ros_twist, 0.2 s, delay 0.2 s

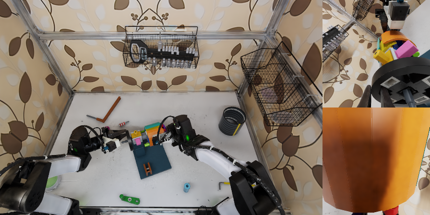R 358 -94 151, 68 41 -61, 59 20 78, 20. L 315 111 185, 46 -89 -9, -58 -22 -78, 12. Camera -112 -78 901, 63 3 -78, 2 -100 -2

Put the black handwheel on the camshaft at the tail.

right_twist: {linear: {x: 0.000, y: 0.000, z: 0.002}, angular: {x: 0.00, y: -0.02, z: 0.00}}
right_gripper: {position: 0.000}
left_twist: {linear: {x: -0.006, y: 0.003, z: -0.002}, angular: {x: 0.00, y: 0.01, z: 0.00}}
left_gripper: {position: 0.027}
